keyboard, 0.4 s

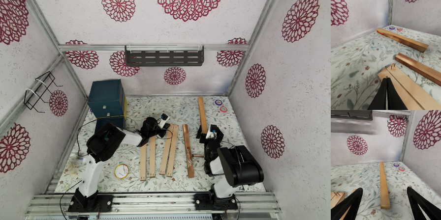R 254 729 464, 16 7 98, 99 -1 -16, 94. L 20 813 538, 72 39 58, 63 -1 -78, 0. Camera 872, 0 77 64, 100 0 0

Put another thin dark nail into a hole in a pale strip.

L> d8 f3 w9 x1
